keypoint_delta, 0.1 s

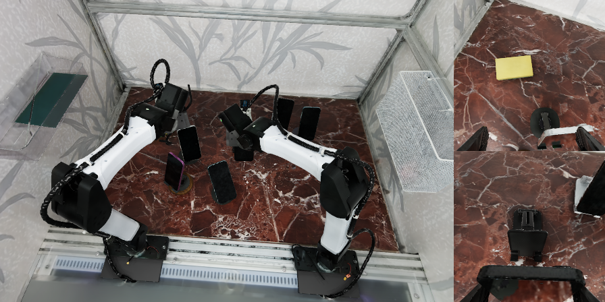R 71 727 545, 5 76 65, 100 -5 -2, 71. L -189 673 562, -19 74 65, 95 -2 31, 82. Camera 898, 1 84 55, 100 -1 0

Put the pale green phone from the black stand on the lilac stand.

R496485504532483513451493513 L500500500496500498504499501
